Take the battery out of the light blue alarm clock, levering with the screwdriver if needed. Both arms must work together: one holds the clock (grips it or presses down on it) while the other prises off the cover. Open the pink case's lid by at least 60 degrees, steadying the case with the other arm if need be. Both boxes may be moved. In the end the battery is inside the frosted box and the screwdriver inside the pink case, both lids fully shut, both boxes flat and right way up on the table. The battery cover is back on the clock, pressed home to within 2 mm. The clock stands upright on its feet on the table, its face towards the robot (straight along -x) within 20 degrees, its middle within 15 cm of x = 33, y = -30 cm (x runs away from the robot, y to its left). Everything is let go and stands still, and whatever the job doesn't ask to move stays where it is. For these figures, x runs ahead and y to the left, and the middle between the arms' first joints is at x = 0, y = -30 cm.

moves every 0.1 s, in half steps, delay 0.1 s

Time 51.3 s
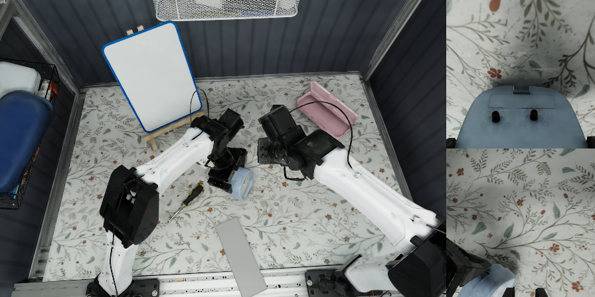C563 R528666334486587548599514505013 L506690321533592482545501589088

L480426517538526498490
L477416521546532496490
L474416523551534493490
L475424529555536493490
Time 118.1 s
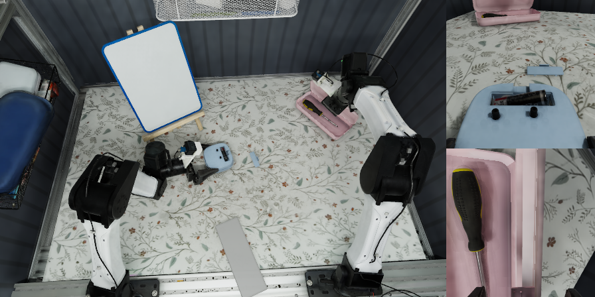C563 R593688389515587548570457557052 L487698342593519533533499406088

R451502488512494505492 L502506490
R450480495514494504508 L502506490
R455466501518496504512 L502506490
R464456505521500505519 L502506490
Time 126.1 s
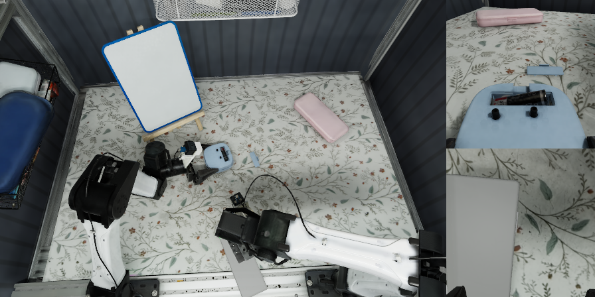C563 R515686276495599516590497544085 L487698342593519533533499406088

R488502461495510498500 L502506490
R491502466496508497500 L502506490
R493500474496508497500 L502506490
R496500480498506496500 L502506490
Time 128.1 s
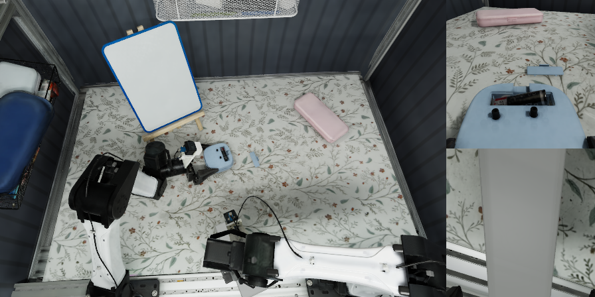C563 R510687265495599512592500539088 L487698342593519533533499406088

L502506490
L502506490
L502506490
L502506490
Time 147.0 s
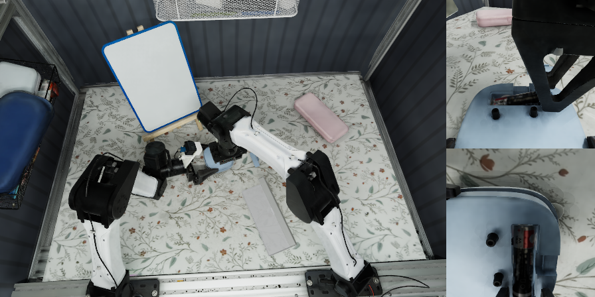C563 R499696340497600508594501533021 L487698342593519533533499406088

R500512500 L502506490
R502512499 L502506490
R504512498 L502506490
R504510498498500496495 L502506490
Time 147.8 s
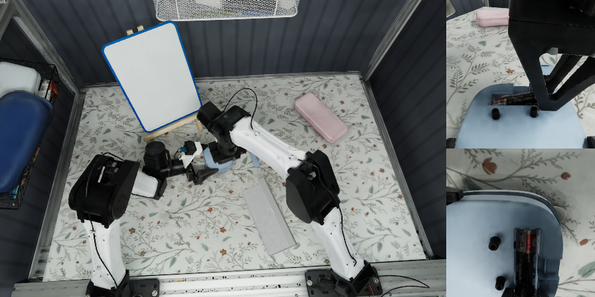C563 R498697341496600508594501533013 L487698342593519533533499406088

R502508499496500497495 L502506490
R502508499496500497495 L502506490
R502508499497500499495 L502506490
R502508499499500498506 L502506490
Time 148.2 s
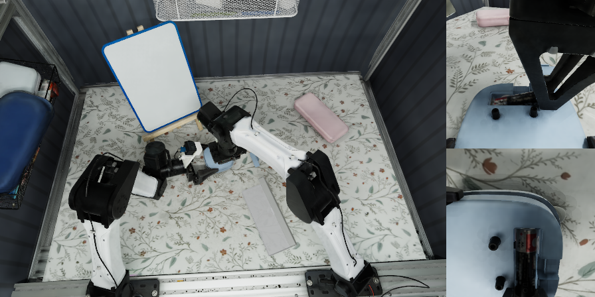C563 R498697341496600508594501533013 L487698342593519533533499406088

R502508499 L502506490
R502508499 L502506490
R502508499 L502506490
R502506499 L502506490
R502506499 L502506490
R502506499 L502506490
R500506500 L502506490
R500506500 L502506490
R500506500 L502506490
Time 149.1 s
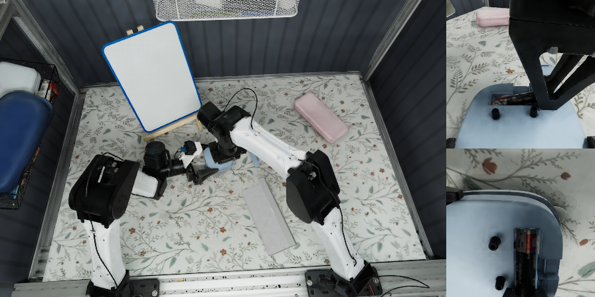C563 R498697341496600508594501533013 L487698342593519533533499406088

R502506499 L502506490
R502506499 L502506490
R501506497 L502506490
R502506499 L502506490
R502506499 L502506490
R501506497 L502506490
R501506497 L502506490
R501506497 L502506490
R502506499 L502506490
R502506499 L502506490
R501494497 L502506490
R501482497 L502506490
R501468497 L502506490
R499456498 L502506490
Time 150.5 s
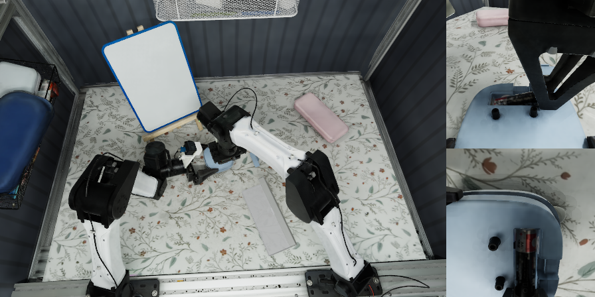C563 R498697341497600507594501533013 L487698342593519533533499406088

R501434493 L502506490
R502414487505500502500 L502506490
R509390470512500501500 L502506490
R516374453514498497500 L502506490
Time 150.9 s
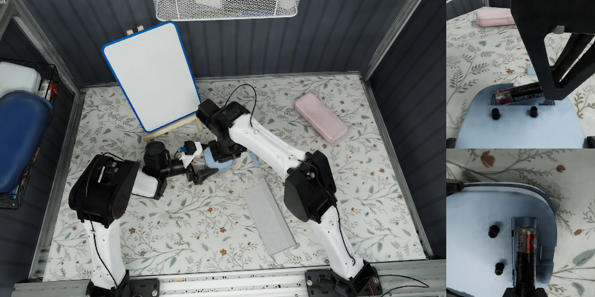C563 R500694340499600505594499533013 L487698342593519533533499406088

R528356424520498491500 L502506490
R522368439520498496500 L502506490
R530370428524498494500 L502506490
R533392430526500493500 L502506490
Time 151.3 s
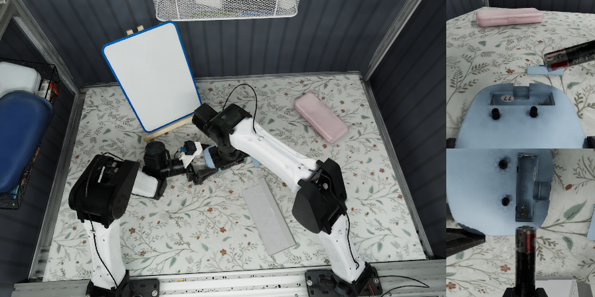C563 R502681329505600509593493537013 L487698342593519533533499406088

R540410422526502489500 L502506490
R537412420527500490500 L502506490
R536422422529502491500 L502506490
R541434424530502493500 L502506490
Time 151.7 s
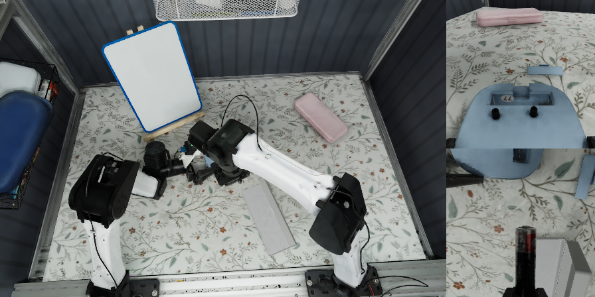C563 R507676315514598515590481540013 L487698342593519533533499406088

R544444425530502493500 L502506490
R540458429530502493500 L502506490
R533468435532504497500 L502506490
R533480435532504497500 L502506490
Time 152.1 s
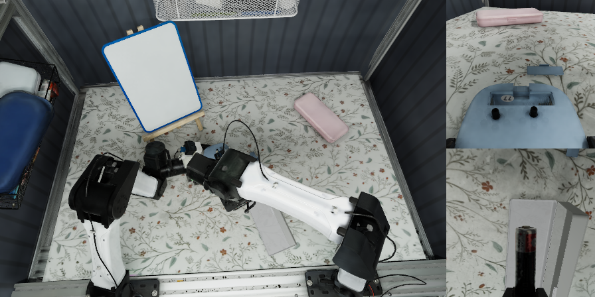C563 R513676301524595522585469542013 L487698342593519533533499406088

R531490438531504499500 L502506490
R527498445530504502500 L502506490
R523502449530504505500 L502506490
R513488473527506508500 L502506490
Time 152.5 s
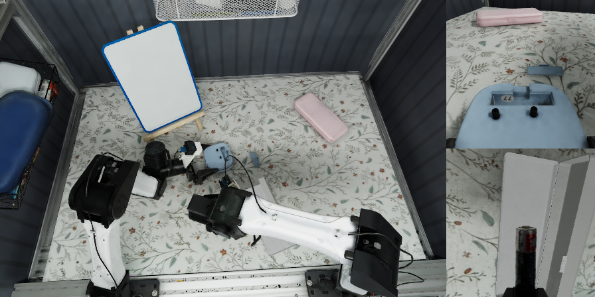C563 R519682288533590529580457542013 L487698342593519533533499406088

R508492480524506512500 L502506490
R505494488523506513500 L502506490
R510500485522504511500 L502506490
R506496486520502512500 L502506490
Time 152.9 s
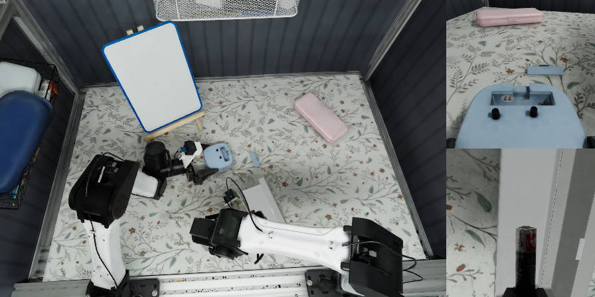C563 R522687283536587533579453540013 L487698342593519533533499406088

R499486494518502513500 L502506490
R498484501516502514500 L502506490
R499484507516502514500 L502506490
R502488508515502512500 L502506490
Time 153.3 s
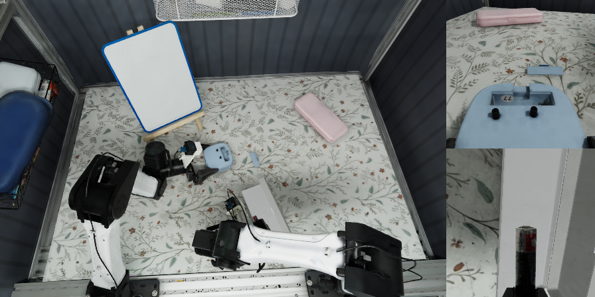C563 R523690281536586535579451538013 L487698342593519533533499406088

R500486509514500513500 L502506490
R497484508514500513500 L502506490
R497484508514500513500 L502506490
R497484508514500513500 L502506490
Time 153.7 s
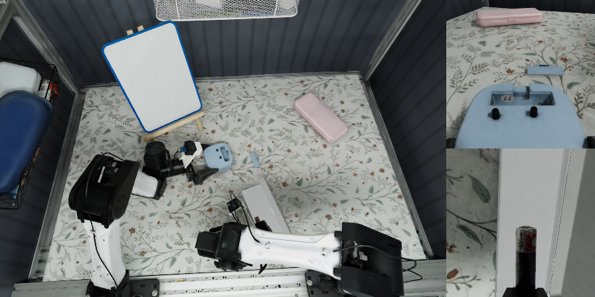C563 R525693281537586536579451538013 L487698342593519533533499406088

R495478507514500513500 L502506490
R493474508513500511500 L502506490
R491470509513500511500 L502506490
R493470508511500512500 L502506490
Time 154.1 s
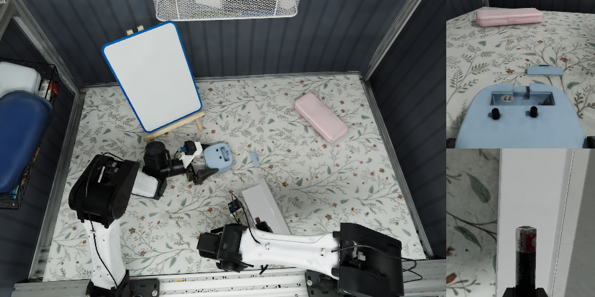C563 R525694281536586536579451537013 L487698342593519533533499406088

R493470508511500512500 L502506490
R493470508511500512500 L502506490
R495472507510500511500 L502506490
R496478505508500507500 L502506490
R499488503 L502506490
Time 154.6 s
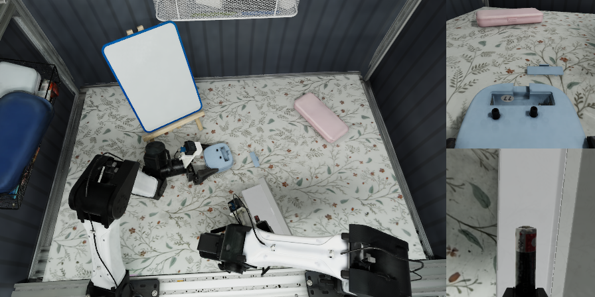C563 R524691282532586540581453535013 L487698342593519533533499406088

R501496502 L502506490
L502506490
L502506490
L502506490
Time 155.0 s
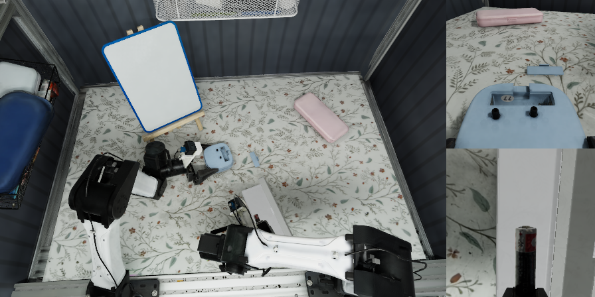C563 R524691283532585541581453535013 L487698342593519533533499406088

R506516506499502498500 L502506490
R512532514500504500500 L502506490
R509532513 L502506490
R511540517 L502506490
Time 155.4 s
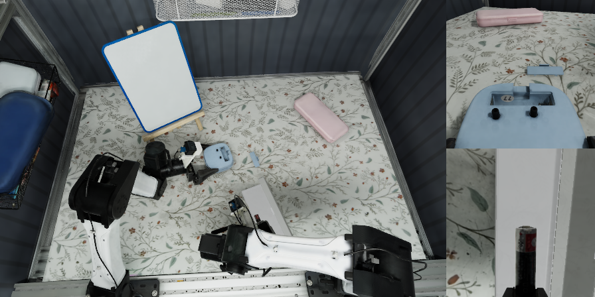C563 R526693283533585541581453533013 L487698342593519533533499406088

R503538519499502503500 L502506490
R505540518 L502506490
R505538518497502499500 L502506490
R503536514 L502506490
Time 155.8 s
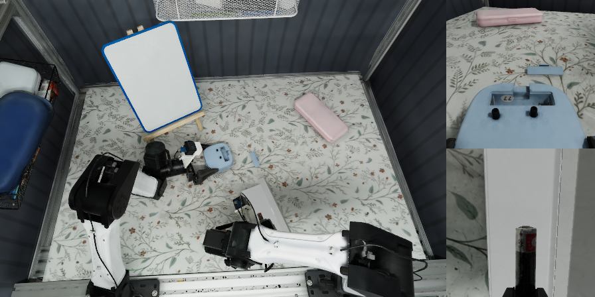C563 R527696285532586541583454532013 L487698342593519533533499406088

R503536514 L502506490
R505532509 L502506490
R506532511 L502506490
R506532511 L502506490
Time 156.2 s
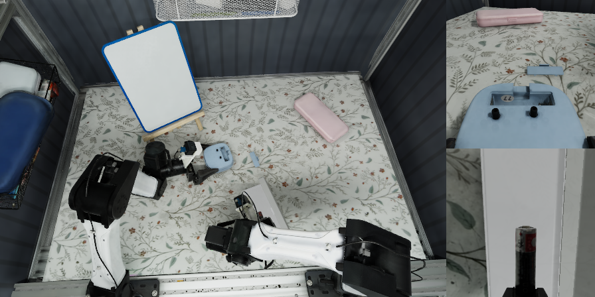C563 R527698286532586540583454531013 L487698342593519533533499406088

R508534511 L502506490
R507532510 L502506490
R506526506 L502506490
R503522505 L502506490
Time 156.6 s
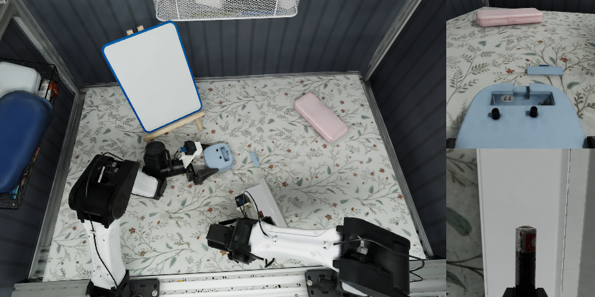C563 R527700287532586540583455531013 L487698342593519533533499406088

R503520505498498496514 L502506490
R505520504498498496509 L502506490
R506518503 L502506490
R505516502 L502506490
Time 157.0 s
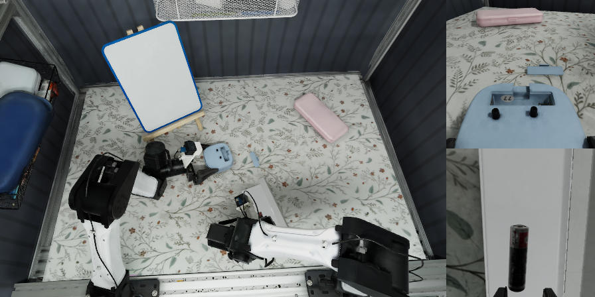C563 R528702288532586540583454531022 L487698342593519533533499406088

R501510502 L502506490
R498504501 L502506490
L502506490
L502506490
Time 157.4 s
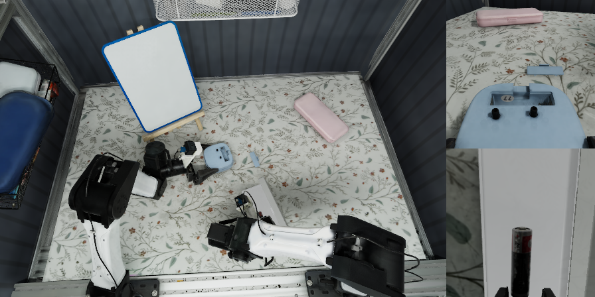C563 R528703288532586540583454532022 L487698342593519533533499406088

L502506490
L502506490
L502506490
L502506490
L502506490
L502506490
L502506490
L502506490
L502506490
R492476489 L502506490
R483452477 L502506490
R471424466500500500511 L502506490
R460404458501500502511 L502506490
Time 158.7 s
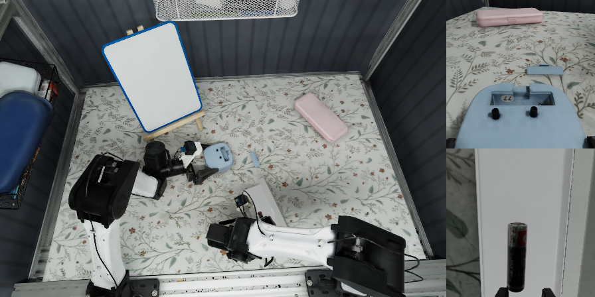C563 R525697286533585541581452533029 L487698342593519533533499406088

R470402477499502503518 L502506490
R487408498498506501512 L502506490
R514430531497506499514 L502506490
R531444554497506499508 L502506490
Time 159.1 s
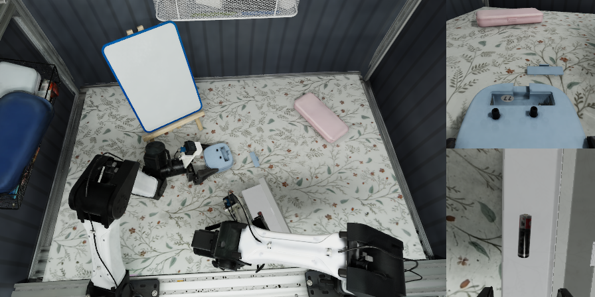C563 R521687286533585541582453533047 L487698342593519533533499406088

R529460546498502501505 L502506490
R539470540499498503508 L502506490
R550478535500494504507 L502506490
R541484526502494504500 L502506490
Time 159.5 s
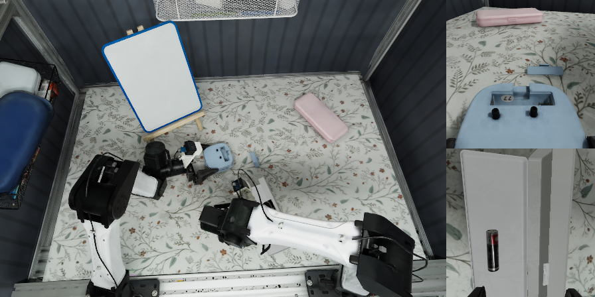C563 R528684293536585538582452531058 L487698342593519533533499406088

R536500526503494505500 L502506490
R526516523504492507500 L502506490
R515538515504494507500 L502506490
R498546513505496509500 L502506490
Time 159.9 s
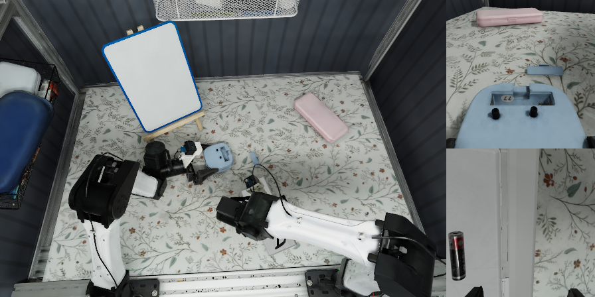C563 R537688295538585536581450532058 L487698342593519533533499406088

R464536505508496511500 L502506490
R447528499507496510500 L502506490
R432518491506496508500 L502506490
R425510487506500511500 L502506490
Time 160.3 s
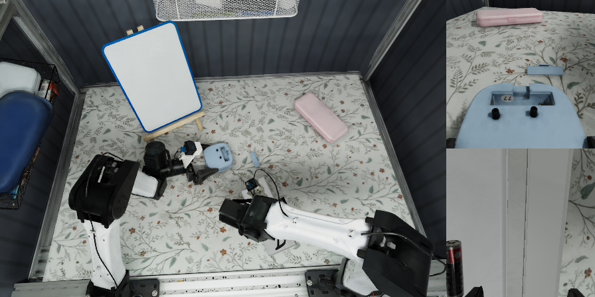C563 R535694294537585538579450535058 L487698342593519533533499406088

R419502488507502512495 L502506490
R422504485507504512495 L502506490
R445502486503504510495 L502506490
R455500483501506506500 L502506490
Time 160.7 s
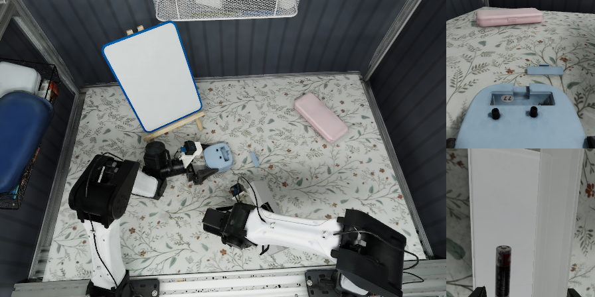C563 R524696293535585541580451534052 L487698342593519533533499406088

R459496483501506506500 L502506490
R454496481499504507500 L502506490
R466498482498504505500 L502506490
R473492483497504504500 L502506490
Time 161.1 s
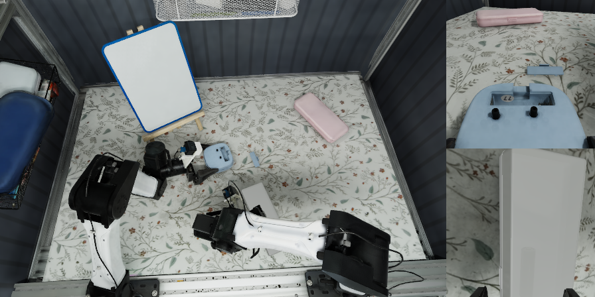C563 R519696292534585541581451533052 L487698342593519533533499406088

R475490484497504504500 L502506490
R473488483 L502506490
R475488482 L502506490
R475488484 L502506490
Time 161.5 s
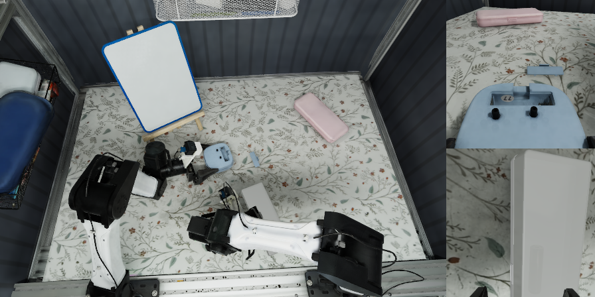C563 R517695291534585541581452533052 L487698342593519533533499406088

R475488484 L502506490
R480490483 L502506490
R485492485 L502506490
R490494485 L502506490
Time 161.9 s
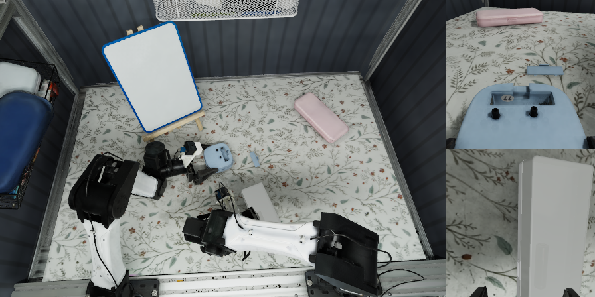C563 R515694291534585541581452532052 L487698342593519533533499406088

R489496488 L502506490
R487496489 L502506490
R487496489 L502506490
R490498489 L502506490
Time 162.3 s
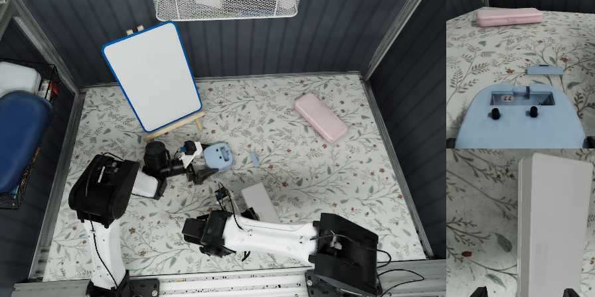C563 R514694290534585541582452532052 L487698342593519533533499406088

R494498494 L502506490
L502506490
L502506490
L502506490
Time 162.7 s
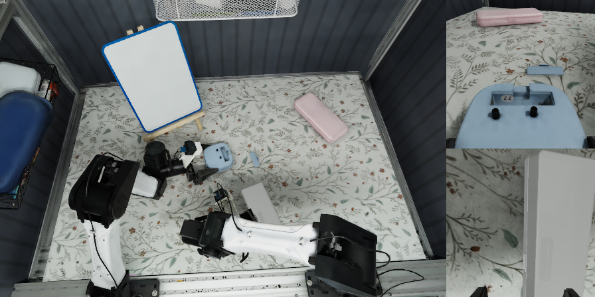C563 R514693289533586540582453532052 L487698342593519533533499406088

L502506490
L502506490
R502482512499492503500 L502506490
R505462522496484505500 L502506490
R507454539493470508500 L502506490
R510450553491462514500 L502506490
R511458564491452516500 L502506490
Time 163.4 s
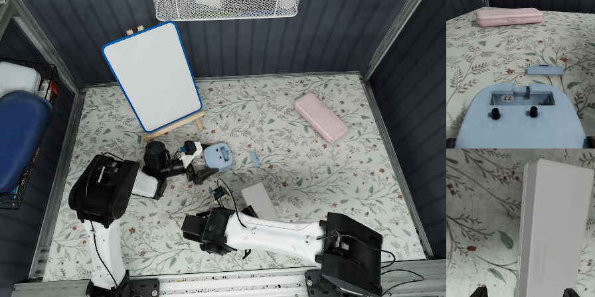C563 R515689293528587539580456541052 L487698342593519533533499406088

R510474565489446517500 L502506490
R504486563488442515504 L502506490
R495488564489438517500 L502506490
R491486564491436521505 L502506490
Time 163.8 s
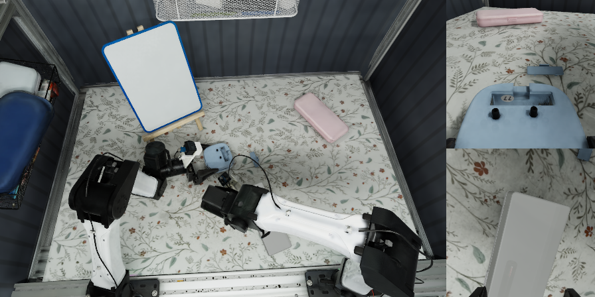C563 R519687302516592536572464560055 L487698342593519533533499406088

R489484565490436523500 L502506490
R489484565490436523500 L502506490
R489484565492434524500 L502506490
R487484561492432524500 L502506490
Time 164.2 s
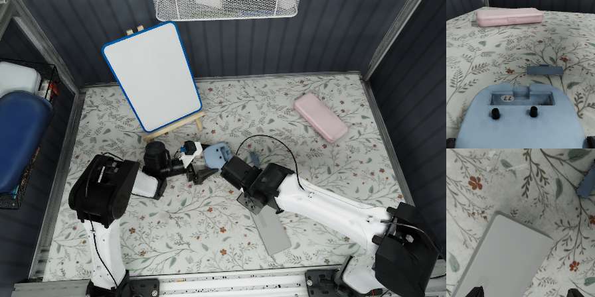C563 R522687312501596529557476578057 L487698342593519533533499406088

R485482562493432526500 L502506490
R484480563494432528505 L502506490
R479480568497434529506 L502506490
R480488569496434527505 L502506490
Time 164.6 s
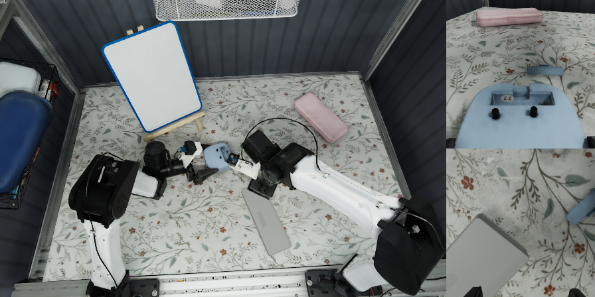C563 R524686321487597520538486592062 L487698342593519533533499406088

R483492566495434525500 L502506490
R485494562493432526500 L502506490
R490494557493434526500 L502506490
R493496551491434525500 L502506490
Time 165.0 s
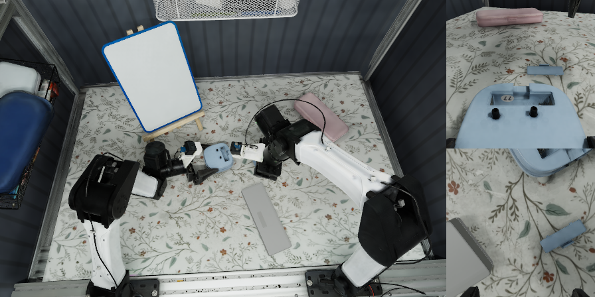C563 R525686333474596509514494599064 L487698342593519533533499406088

R496498548491434525500 L502506490
R497500542490436523506 L502506490
R499504537488438524506 L502506490
R500510525489448522500 L502506490
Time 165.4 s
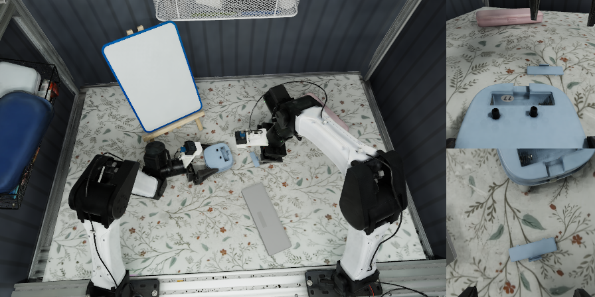C563 R526688344466594496488500599069 L487698342593519533533499406088

R498518513490456519500 L502506490
R495524496492468515500 L502506490
R491522491496478514500 L502506490
R489518492498486513500 L502506490
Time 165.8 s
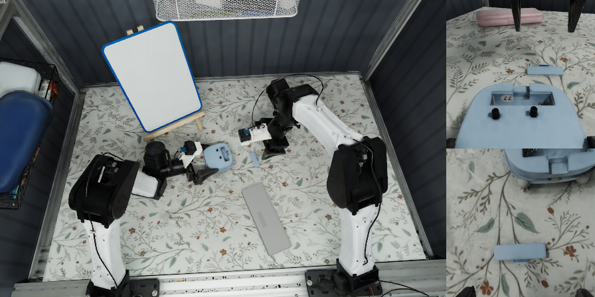C563 R526692346463592486472503596069 L487698342593519533533499406088

R491512496499492512500 L502506490
R491518496498494510500 L502506490
R491522496498494510500 L502506490
R491526496498496510500 L502506490
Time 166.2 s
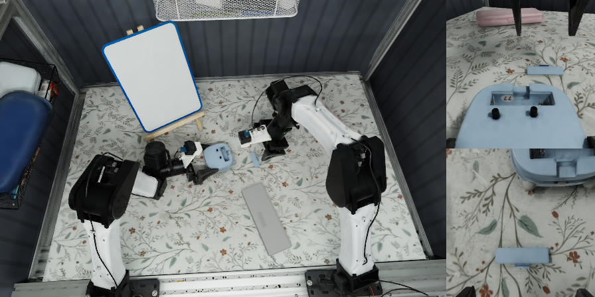C563 R526693346463592486471503596069 L487698342593519533533499406088

R491528496498496510500 L502506490
R490528498500496509500 L502506490
R491522500500496509500 L502506490
R491516500500496509500 L502506490
